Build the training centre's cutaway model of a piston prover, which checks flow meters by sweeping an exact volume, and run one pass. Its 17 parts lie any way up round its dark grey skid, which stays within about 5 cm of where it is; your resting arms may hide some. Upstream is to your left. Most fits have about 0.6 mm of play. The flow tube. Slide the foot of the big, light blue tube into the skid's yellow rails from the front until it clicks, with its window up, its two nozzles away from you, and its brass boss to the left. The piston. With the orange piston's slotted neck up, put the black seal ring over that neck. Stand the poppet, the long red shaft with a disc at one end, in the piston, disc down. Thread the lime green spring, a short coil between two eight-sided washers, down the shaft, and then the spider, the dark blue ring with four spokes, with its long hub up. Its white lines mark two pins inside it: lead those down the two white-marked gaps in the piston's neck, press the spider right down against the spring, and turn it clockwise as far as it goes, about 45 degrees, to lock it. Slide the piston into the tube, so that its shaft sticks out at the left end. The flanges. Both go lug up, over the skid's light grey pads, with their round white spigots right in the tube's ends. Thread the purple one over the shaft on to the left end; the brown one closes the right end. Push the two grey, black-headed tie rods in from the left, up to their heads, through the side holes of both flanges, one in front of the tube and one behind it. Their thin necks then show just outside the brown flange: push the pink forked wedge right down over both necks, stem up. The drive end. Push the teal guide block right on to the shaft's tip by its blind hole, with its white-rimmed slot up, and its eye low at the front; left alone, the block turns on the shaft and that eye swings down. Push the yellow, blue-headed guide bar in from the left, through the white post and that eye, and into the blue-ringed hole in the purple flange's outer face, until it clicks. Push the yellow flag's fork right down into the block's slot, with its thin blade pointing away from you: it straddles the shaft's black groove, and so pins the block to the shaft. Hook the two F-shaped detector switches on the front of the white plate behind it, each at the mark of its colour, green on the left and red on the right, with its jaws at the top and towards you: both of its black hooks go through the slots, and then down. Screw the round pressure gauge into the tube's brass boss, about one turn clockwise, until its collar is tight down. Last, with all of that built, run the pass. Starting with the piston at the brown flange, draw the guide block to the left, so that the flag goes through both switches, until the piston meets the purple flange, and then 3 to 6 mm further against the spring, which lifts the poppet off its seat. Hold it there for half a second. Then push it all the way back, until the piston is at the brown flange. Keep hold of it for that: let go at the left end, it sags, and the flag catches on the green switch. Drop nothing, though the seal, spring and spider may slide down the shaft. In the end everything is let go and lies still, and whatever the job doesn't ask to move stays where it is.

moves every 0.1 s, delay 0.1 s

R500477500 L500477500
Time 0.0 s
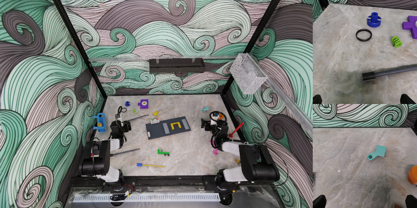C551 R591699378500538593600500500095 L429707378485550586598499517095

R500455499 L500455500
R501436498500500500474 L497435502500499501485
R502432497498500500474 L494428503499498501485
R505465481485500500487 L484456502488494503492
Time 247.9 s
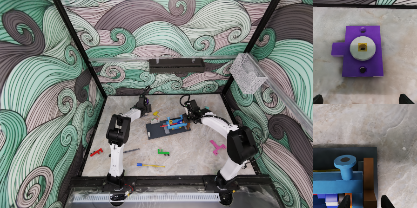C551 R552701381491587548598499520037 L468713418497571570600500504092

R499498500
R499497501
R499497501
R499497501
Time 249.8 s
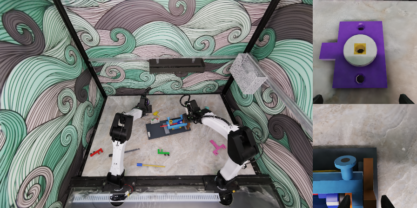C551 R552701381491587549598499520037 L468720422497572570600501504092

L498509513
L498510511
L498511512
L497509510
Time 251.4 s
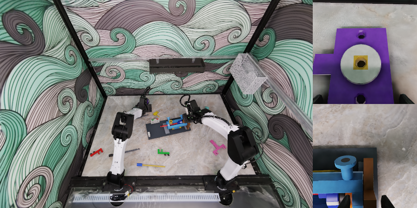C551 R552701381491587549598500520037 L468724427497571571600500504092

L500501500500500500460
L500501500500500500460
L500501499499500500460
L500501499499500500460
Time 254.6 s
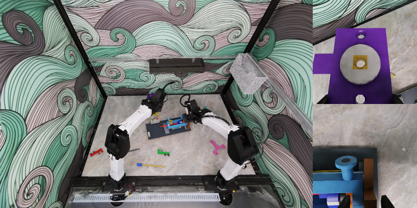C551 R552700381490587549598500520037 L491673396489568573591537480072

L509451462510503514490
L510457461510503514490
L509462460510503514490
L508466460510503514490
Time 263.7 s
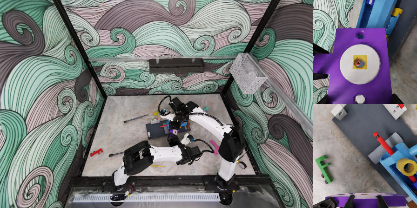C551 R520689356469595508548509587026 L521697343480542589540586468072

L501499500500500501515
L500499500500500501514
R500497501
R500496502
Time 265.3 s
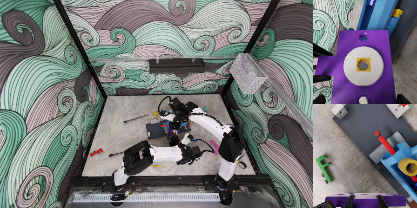C551 R520689355469595507548509587026 L521697343480542589540586469086

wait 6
R497486494501497502490 L502497492
R494472489502494504490 L504493484
R492461485502493506490 L504491478
R487455480502489508490 L503490475500499500484
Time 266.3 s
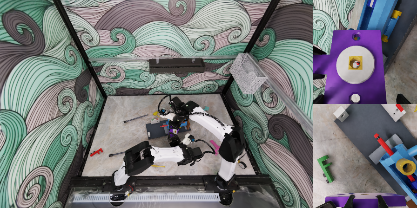C551 R519686355468594508546508588026 L522695341480541589540586470086

R480452481503488511490 L501495473498499500484
R473449484504487514490 L501503471495499500491
R462446488505485519490 L497518474493499495500
R453444491505483523490 L494530477491499489500
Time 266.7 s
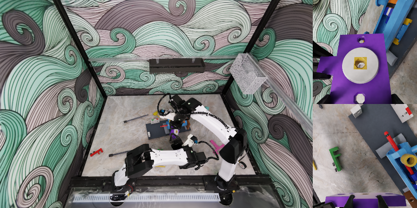C551 R519677350469595505537507593026 L523685337480532592541589478072

R451450494504485524490 L494541480488498487500
R444455499504483528490 L495552479484497479500
R440456502504480532490 L499561478482497472500
R436466510505478535490 L499566477481498467500
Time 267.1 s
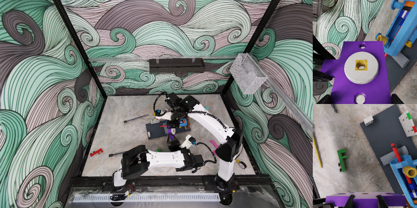C551 R513673348467594501523507597026 L519681336481523595544589487072

R437473519507477538490 L502569476479498464500
R446469522509483537490 L509565477478499467500
R452475529510486537490 L512564476477500469500
R455482536511487536490 L512565475476502471500
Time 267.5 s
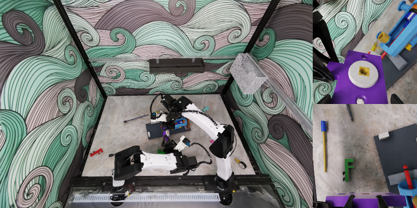C551 R505678347459591489505514599026 L514684335485522596562578492072

R455490542512487537490 L509565474476503471500
R458495548513489536490 L509563473476504471500
R465500548513490534490 L511557474477504472500
R479522530508488521490 L506532485487501475500
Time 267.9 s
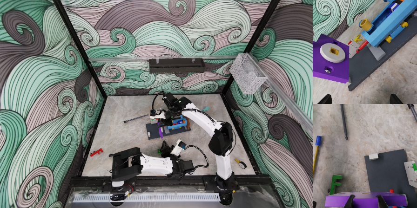C551 R498679357439579491494506600026 L514698329493536593576562482071

R486530513502489511490 L504516493493499480500
R491535508499491507490 L500510494495499479500
R495532507499492506490 L500506494497499478500
R499531507498493506490 L498505494497499479500
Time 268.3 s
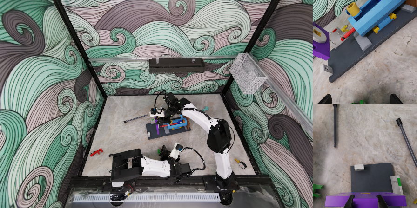C551 R494685363431572491485499599026 L513705327498542591586547480071

R499527506498495505490 L501503496498500482500
R499527503497495504490 L502502496498500484500
R498525501497495503490 L502502495498500485500
R498524501496496503490 L501501495498500486500
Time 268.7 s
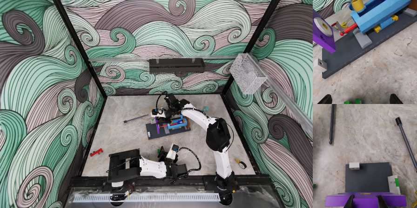C551 R495689366429570490483497599026 L512707327501541591591537482071

R499525501496496503490 L501501495498501487500
R500524501496497503490 L500500496498501488500
R501524500496497503490 L500500496498501488500
R501525500495496502490 L500500496498501488500
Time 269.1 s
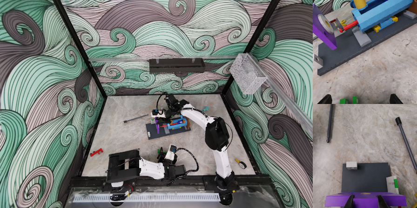C551 R495691367429569490482495598026 L512708326504540591594530483071

R500523499495497502490 L501499496498501490500
R499520498495497502490 L502498497498501492500
R499514497496497502490 L503497497498501493500
R499513496496497502490 L502497497498501495500
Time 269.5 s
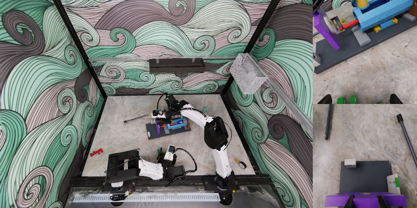C551 R495694368429569489481496598026 L512709326506540592596525483071

R499513496495498502490 L501497497498502496500
R499513496495498502490 L501498498498502497500
R499512497495498502490 L501500498498501498500
R500510497496499501490 L501501499
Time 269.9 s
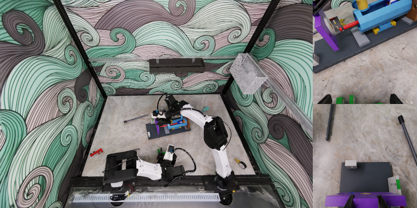C551 R495695367428568487480497598026 L512708325508540591596520483071

R500506498 L500502499
R500501498
hold
hold
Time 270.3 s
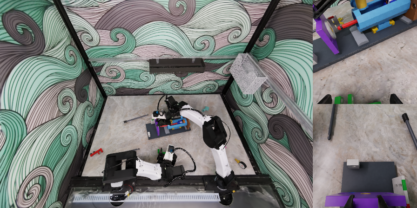C551 R495697367428567485479500598026 L512708325509541591596519482071

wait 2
R504502501
R506503503
R507504503500501499490
R508502504
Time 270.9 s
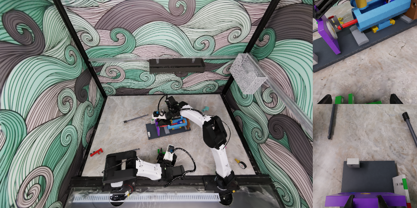C551 R496698367428567485479500598026 L512708325508541591596520482070

R509502502
R507500501
R507499500
R506497499500499500490
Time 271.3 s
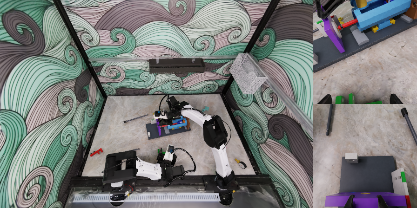C551 R498699368428568485480500598026 L512708325508541591596520482070

R504496498
R504495498
R503496498
R503496498
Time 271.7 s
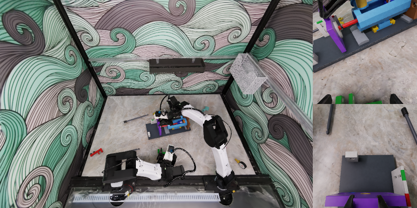C551 R499699368428567485479500598026 L512708325508541591596520482070

R503496498
R503496498
R502496499
R501495499
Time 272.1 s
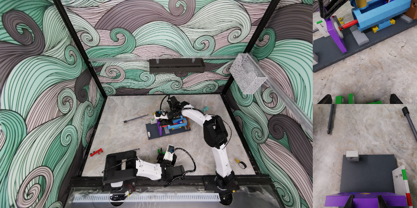C551 R499700368428567484479501598026 L512708325508541591596520482070

R501495500
R500495501
R500495501
R500495501
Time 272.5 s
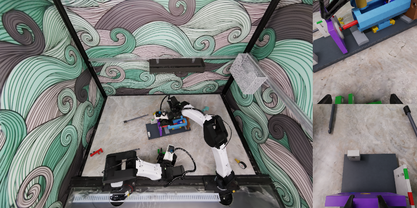C551 R499700368428568483479502598026 L512708325508541591596520482070

R500495501
R500495501
R500495501
R499496501
R499497501
R499498501
R499499501
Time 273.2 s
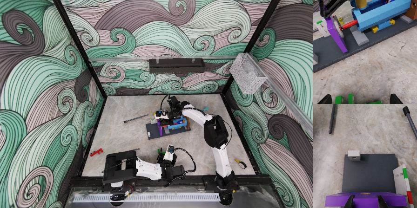C551 R500699368428568484479501598026 L512708325508541591596520482070

R499499502
R499499501
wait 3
R503500502
R508500503
R512500504
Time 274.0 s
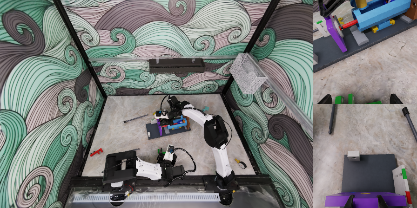C551 R500699368428568484479501598026 L512708325508541591596520482070

R515500503
R516500502
R516501500
R513502499
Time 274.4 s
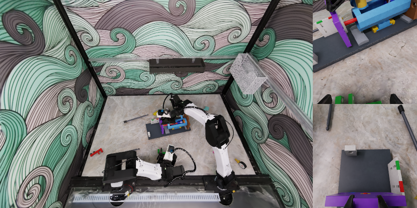C551 R504698370428568486480499598026 L512708325508541591596520482070

R512502498
R510502498
R510502498
R508502498
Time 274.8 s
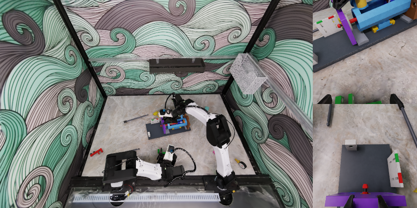C551 R507698371428568486480500598026 L512708325508541591596520482070

R509502497
R510502497
R510502497
R508502497
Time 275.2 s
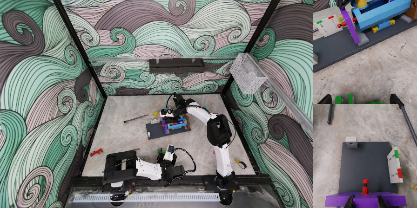C551 R509698371428568486480500598026 L512708325508541591596520482070

R505502496
R503502496
R502502496
R502502497
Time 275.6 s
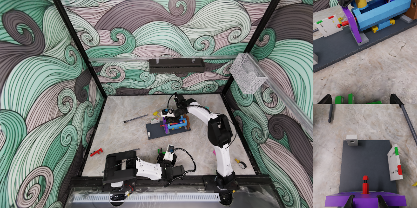C551 R510698371428568485480499598026 L512708325508541591596520482070

R500503497
R500502497
R499501498
hold
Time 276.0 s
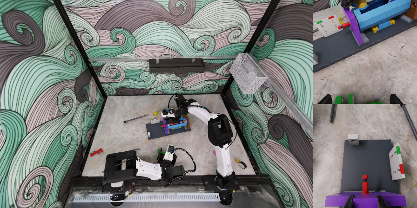C551 R511698371428568485479500598026 L512708325508541591596520482070

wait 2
R502500501
R505501502
R505501503
R507501502
R508502501
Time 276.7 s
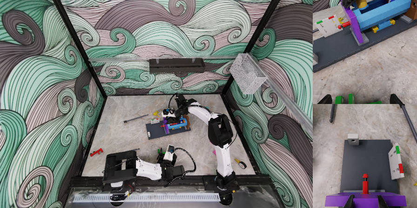C551 R511698371427567485479500598026 L512708325508541591596520482070

R507502501
R506502501
R505502501
R504502501
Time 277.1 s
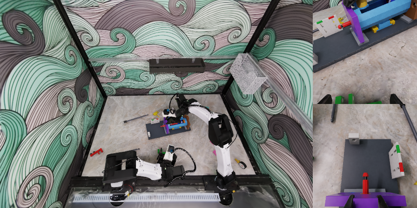C551 R512698371427567484478500598026 L512708325508541591596520482070

R504502501
R504502501
R503502501
R502502501
